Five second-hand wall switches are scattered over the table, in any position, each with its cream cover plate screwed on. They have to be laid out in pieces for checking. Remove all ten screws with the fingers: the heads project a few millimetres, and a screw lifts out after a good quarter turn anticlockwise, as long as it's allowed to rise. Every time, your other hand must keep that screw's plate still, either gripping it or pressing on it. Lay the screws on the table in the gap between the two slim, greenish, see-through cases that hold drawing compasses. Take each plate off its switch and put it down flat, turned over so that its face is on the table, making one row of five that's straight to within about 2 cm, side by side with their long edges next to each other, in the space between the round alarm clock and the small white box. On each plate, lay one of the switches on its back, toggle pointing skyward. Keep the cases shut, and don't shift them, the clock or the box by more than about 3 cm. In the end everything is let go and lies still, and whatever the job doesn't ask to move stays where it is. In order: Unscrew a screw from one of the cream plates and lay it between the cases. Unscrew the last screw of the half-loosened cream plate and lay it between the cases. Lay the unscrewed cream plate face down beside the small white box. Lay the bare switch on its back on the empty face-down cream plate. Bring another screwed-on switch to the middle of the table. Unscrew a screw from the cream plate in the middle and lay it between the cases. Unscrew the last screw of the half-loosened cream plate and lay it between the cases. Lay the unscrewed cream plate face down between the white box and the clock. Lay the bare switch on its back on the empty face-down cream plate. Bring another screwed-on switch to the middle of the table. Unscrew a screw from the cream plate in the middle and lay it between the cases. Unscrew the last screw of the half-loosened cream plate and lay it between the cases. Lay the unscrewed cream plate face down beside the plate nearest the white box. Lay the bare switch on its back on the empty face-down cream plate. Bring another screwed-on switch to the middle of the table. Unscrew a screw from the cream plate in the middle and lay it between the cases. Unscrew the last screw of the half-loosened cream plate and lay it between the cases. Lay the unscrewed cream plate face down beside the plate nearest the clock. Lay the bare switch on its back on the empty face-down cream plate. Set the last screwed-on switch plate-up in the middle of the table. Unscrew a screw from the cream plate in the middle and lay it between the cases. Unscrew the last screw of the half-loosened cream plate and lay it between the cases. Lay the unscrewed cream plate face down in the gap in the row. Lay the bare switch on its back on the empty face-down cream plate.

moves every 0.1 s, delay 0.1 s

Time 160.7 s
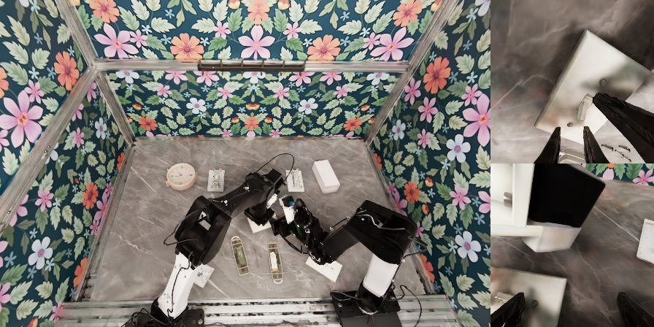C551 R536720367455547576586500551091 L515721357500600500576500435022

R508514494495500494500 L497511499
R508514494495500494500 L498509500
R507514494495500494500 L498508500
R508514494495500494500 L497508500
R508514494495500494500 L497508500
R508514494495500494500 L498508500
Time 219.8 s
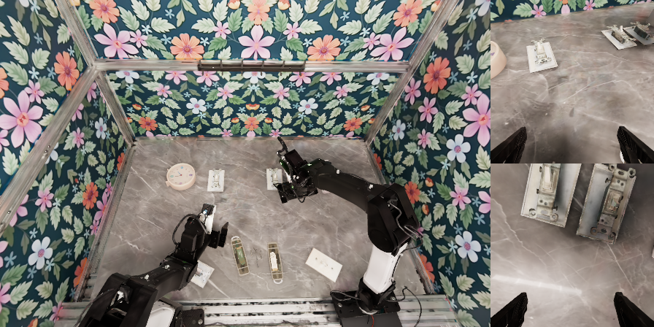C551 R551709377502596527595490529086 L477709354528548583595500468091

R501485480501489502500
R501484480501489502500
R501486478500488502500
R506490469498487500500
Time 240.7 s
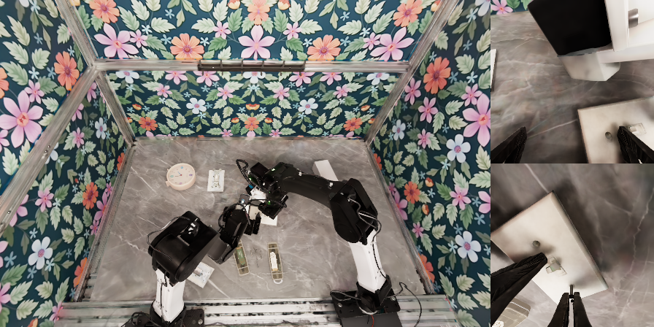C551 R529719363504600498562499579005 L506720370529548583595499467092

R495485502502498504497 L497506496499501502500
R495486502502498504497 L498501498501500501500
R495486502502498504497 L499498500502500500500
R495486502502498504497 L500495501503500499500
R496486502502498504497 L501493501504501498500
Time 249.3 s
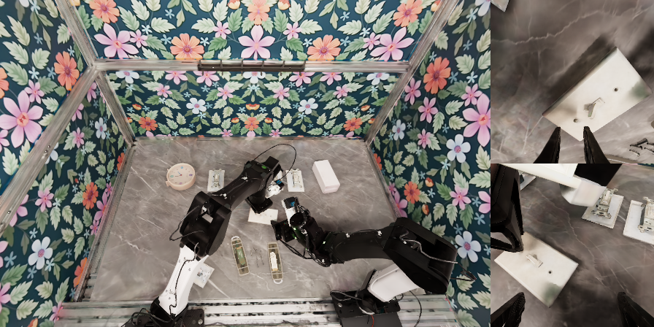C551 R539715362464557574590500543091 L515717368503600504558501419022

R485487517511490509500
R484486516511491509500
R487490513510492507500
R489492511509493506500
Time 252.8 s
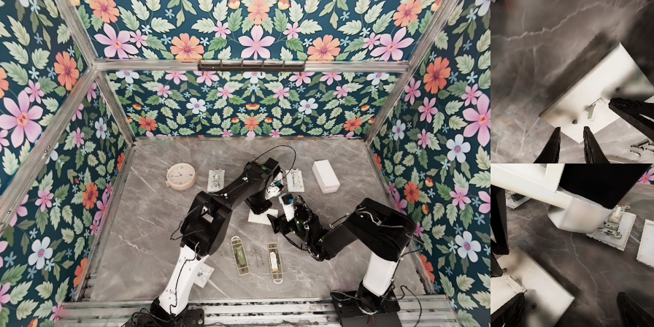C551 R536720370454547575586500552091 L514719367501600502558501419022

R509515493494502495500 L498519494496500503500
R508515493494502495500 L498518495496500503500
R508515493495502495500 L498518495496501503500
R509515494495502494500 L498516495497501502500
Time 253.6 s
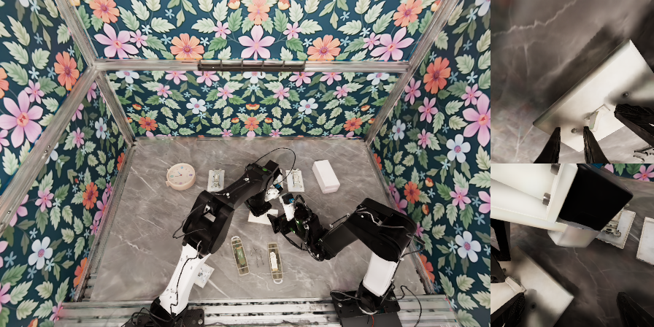C551 R536721370455548575586502551091 L514722366500600500558500419022

R507512495497500495500 L499507497499500501485
R506512495497500495500 L499507496498500501486
R506512495497500495500 L498506497499500501494
R506512495497500495500 L498504498
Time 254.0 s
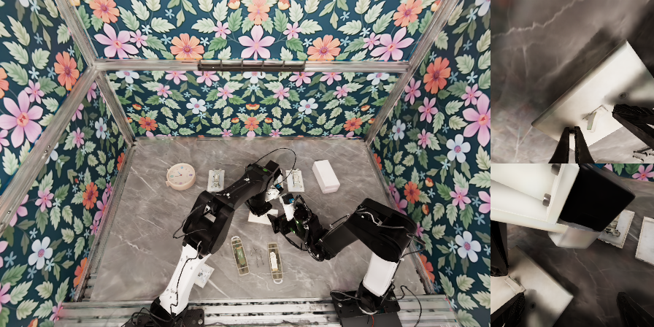C551 R536721370456548576587501550091 L514722366500600500558500418005

R506512495497500495500 L499501499500500500500
R506512495497500495500 L499501499500477500500
R506512495497500495500 L499501499500455500496
R506512495497500495500 L498500499500436500496
R506512495497500495500 L498500499500427500496
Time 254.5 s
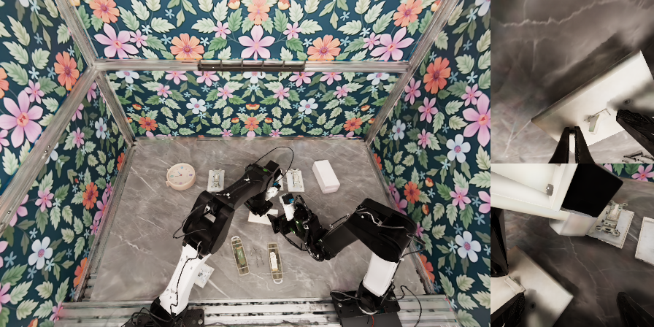C551 R536721370456548576587501550091 L514722366500600500574500433005

R506512495497500495500 L498500499500422500496
R506512495496500496500 L498499499500419500496
R506512495496500496500 L498499499500417500496
R506512495497499495500 L498498499499417500496
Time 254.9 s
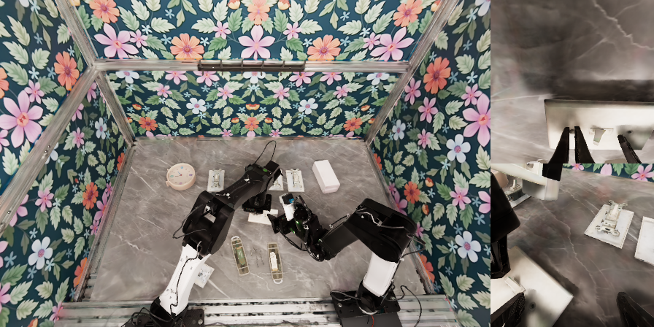C551 R536721370456548576587501550091 L514722366500600500600500498005

R506512495497499495500 L498498499500417500496
R506512495497499495500 L499498499500416500496
R505512495497499495500 L499498499499438500496
R506512495497499495500 L499499499499461500496
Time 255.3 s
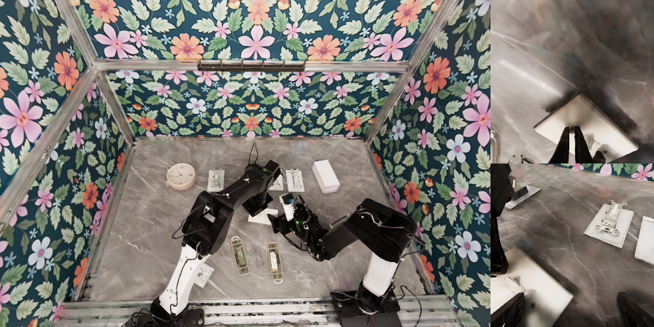C551 R537721370456548576587501550091 L514721366500600501574500567005

R506512495497499495500 L499495499499479500496
R506512495497499495500 L499491500499489500496
R505512494497499495500 L499485500499494501496
R505512494497499495500 L500480501500496501496
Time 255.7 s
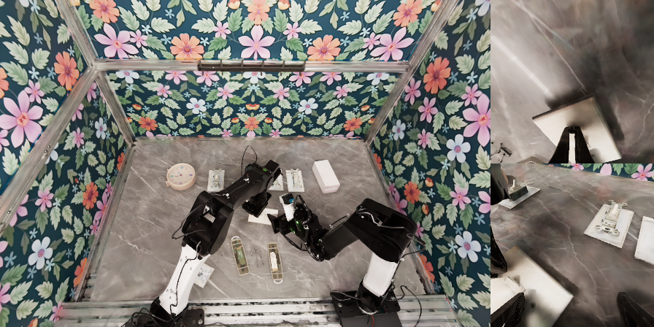C551 R537721370456548576587501550091 L514721366500600500557500582005

R506512495497499495500 L500479501500497500496
R506512495497499495500 L499480500
R506512495497499495500 L499484500
R505512494497499495500 L499486501
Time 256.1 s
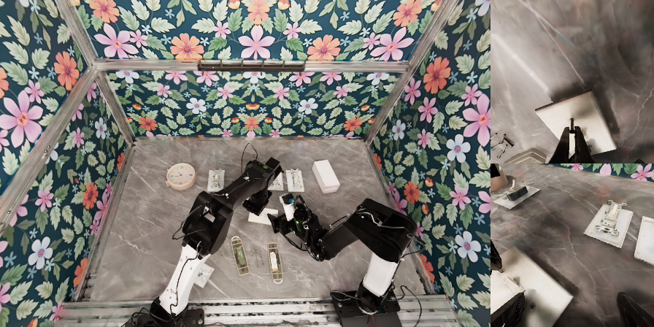C551 R537721370456548576587501549091 L514718366500600499555501583005

R503507497499499497500 L499487501
R502502498500499499500 L499488501
R501499500501499500500 L499488501
R500497500502499501500 L499488501
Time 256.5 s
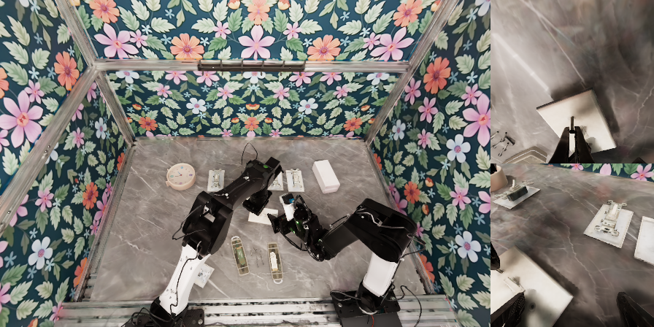C551 R537721370456548576587501549091 L514717366500600499555501583005

R499495501503499502500 L499489501
R497493501504499502500 L499491501
R497490503505499503500 L499493501
R496487504506499504500 L499495501
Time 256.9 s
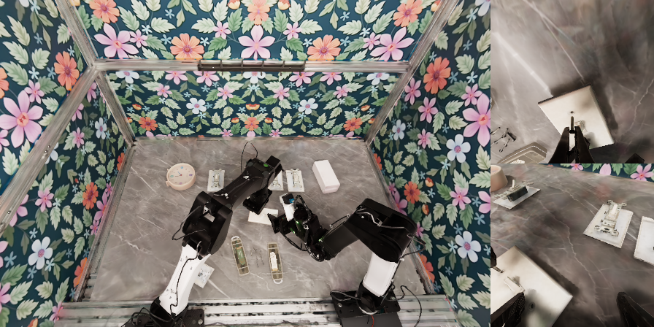C551 R537721370456548576587501549091 L515716366500600499554501584005

R496488504506499504500 L499496501
R496488504505499504500 L499496502
R495488504505499505500 L499496502
R495488504505499505500 L500496501
R495488504505499504500 L500496501
R495488504505499505500 L500497501
R495488504505499504500 L499498501
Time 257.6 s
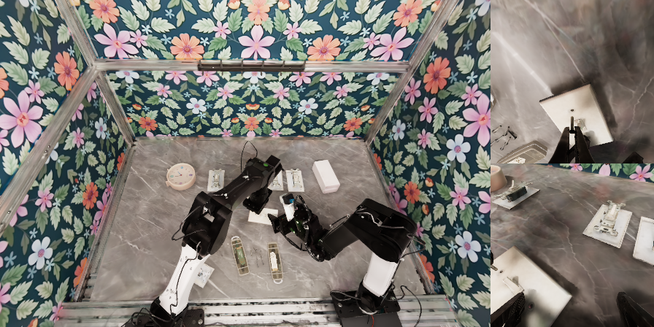C551 R537721370456547576587501549091 L515714366500600499554500584005

R495488504505499504500
R495488503504499504500
R495489503504499504500
R496491503503499504500
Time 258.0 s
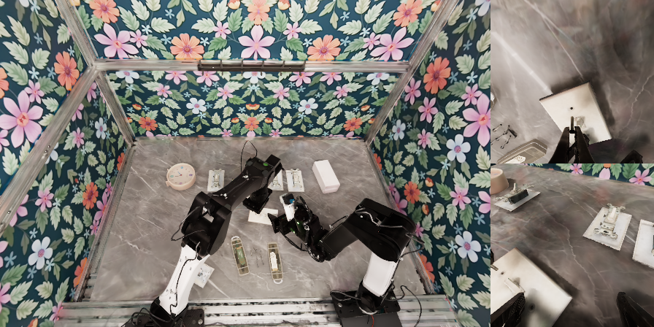C551 R537720370456545577587501550091 L515714366500600500554500584005

R497494502502499503500
R498497500
R498499499
hold
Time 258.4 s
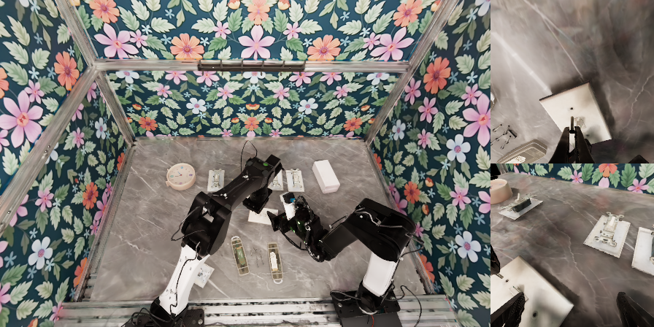C551 R536717371454542578587501550091 L515714366500600500554500584005

hold
hold
hold
hold
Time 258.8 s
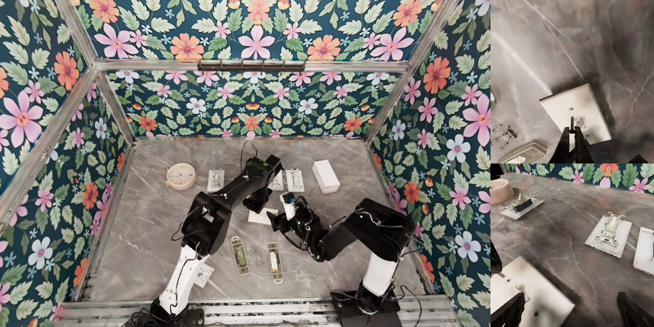C551 R535717371454542578586502550091 L514714366500600500554500584005

hold
R500496500499499499500 L500494495503507502496
R500492500499498498500 L501486491507514504496
R500487499497492495500 L502476480510520504496
R498483500495487492500 L506469474512523504496
R497487501496489493500 L506476482510517502496
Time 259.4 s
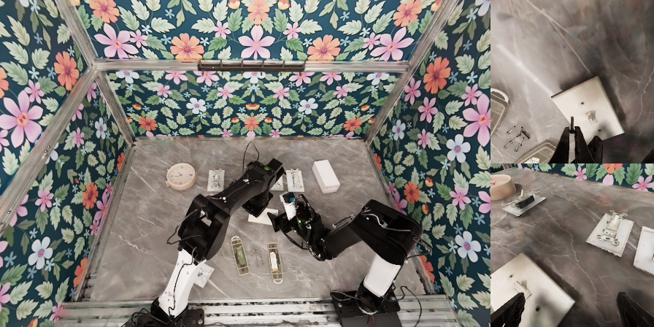C551 R536715371452546575584500554091 L514710359496600506566498575005

R493492497494485490500 L505482482510517503496
R493500492491482487500 L504490476510518504496
R495500493492485489500 L500496480507514504496
R494495493493484490500 L506493477509517503496
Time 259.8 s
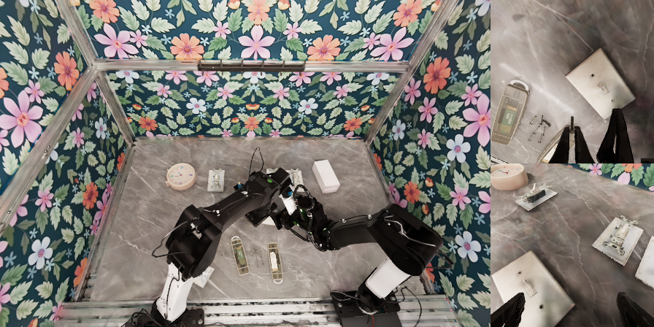C551 R535712371446553565576497565091 L514705349494599514578496562005

R493497490492482488500 L508492476512518502496
R494497491494486490500 L504497481509514503496
R493494491494484490496 L507496478510516503496
R493496489492482489500 L508498477512518503496
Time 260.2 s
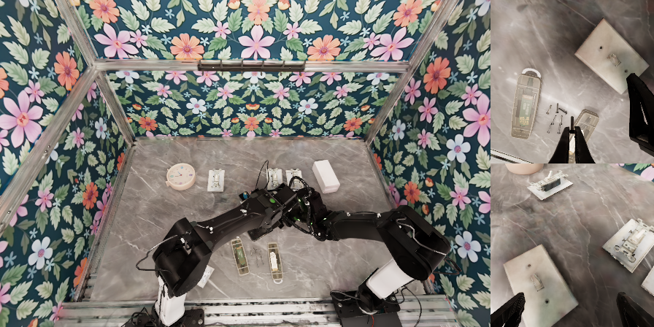C551 R533712370444562555567495574091 L515703341494597522587494549005

R494495492494486491500 L503501482509514503496
R493495491493484491500 L507501478510516502496
R494501487491482489500 L509503477512517502496
R495501489493486491500 L504505483509513503496
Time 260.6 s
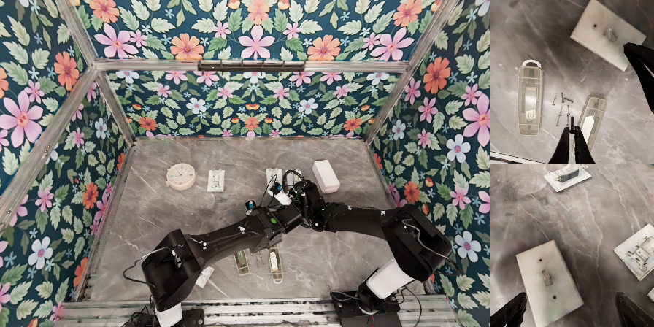C551 R531710369442569544555494583088 L516704332496595530594494534005

R495504489492484490500 L508509480510515502496
R497510485490482487500 L509514482512517502496
R497508488491485490500 L505513487510513502496
R498508489492485490500 L509516490510514501496
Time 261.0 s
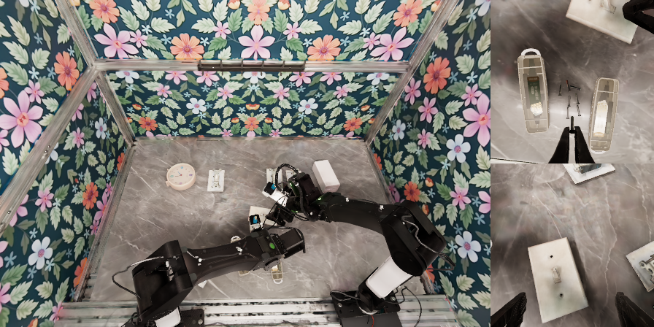C551 R528710367443576531542494591088 L515708322497592538598496517005

R500510487491486490500 L511517497510513500496
R499510490491486490500 L508521497510514501496
R500509491492487491500 L510519498509514501496
R502508490493488493500 L511515503509513500496
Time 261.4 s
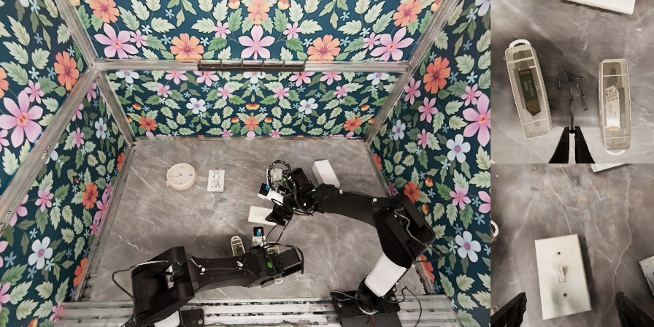C551 R527713366448583519529496596088 L515716318500589545600499501005

R503508490493490494500 L511513505509511499496
R503506492494492495500 L510511505508510500496
R502505493495493496500 L509510504507509500496
R501503494496495497500 L509507504505507500496
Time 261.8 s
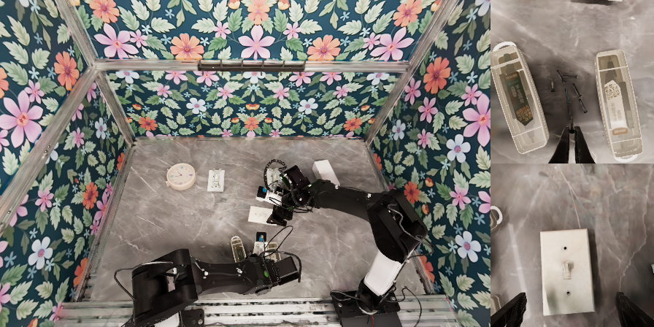C551 R527715365451586512521498598088 L516719318505587550600499492005

R501504495496496498500 L507508504504504500496
R500505496496497499500 L506509503503503500496
R500507497497498500500 L504512502
R500505497497498500500 L503512501
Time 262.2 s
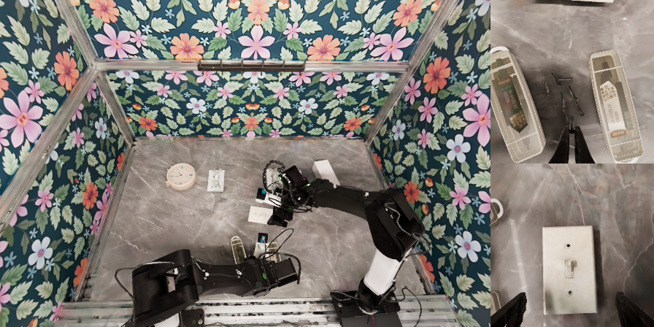C551 R528716364452587510519499598088 L517720319507586551599499489005

R500503498 L503510502
R500503497 L503508502
R500502497 L502507502
R499502497 L502507501
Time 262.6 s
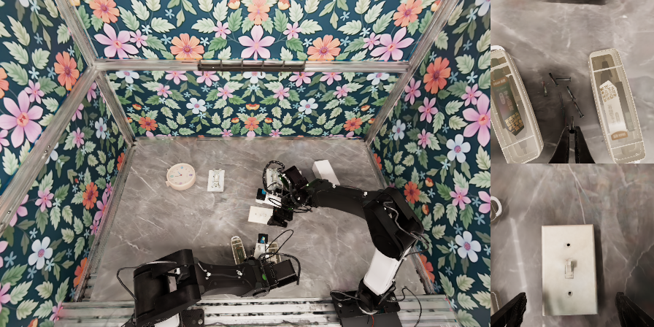C551 R528717365452587510518499598088 L517721319508585552599498489005

R499502497 L501508501
R500501497 L501506500
L501503501
hold
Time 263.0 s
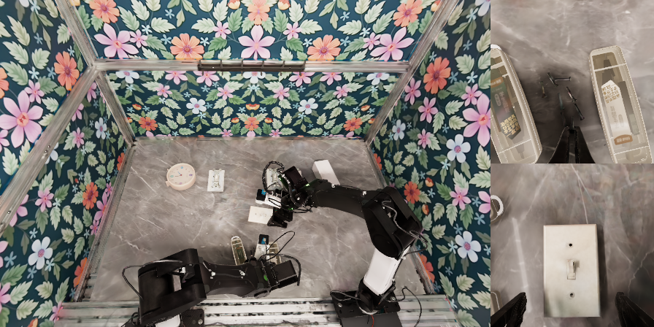C551 R528718364452587508517501598088 L517723319506585552599500488005

hold
hold
hold
hold
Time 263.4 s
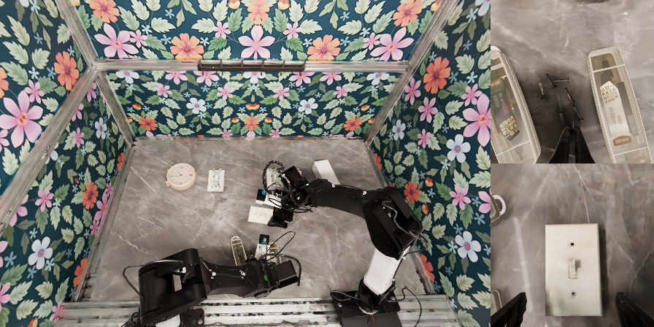C551 R528717364452587507517502598088 L518723319506585552599500488005

hold
hold
R498505502 L500499500500500500514
R497511504 L500498500500500500505
R496518504 L500498500500500500509
